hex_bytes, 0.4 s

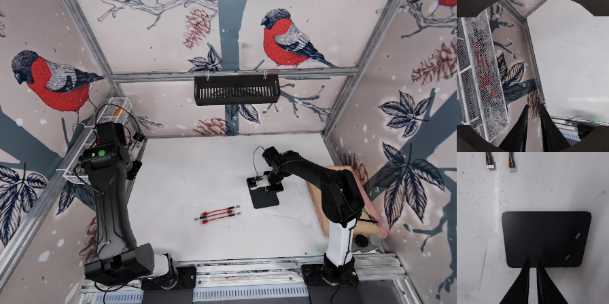R 177 833 447, -19 98 -2, -17 -1 99, 12. L -368 555 385, -39 82 41, 85 50 -19, 19. Camera 891, -1 77 64, 100 1 0

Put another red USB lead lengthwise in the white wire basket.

7DC5C5659780ACAA44FFF852AD28936658C0970C98
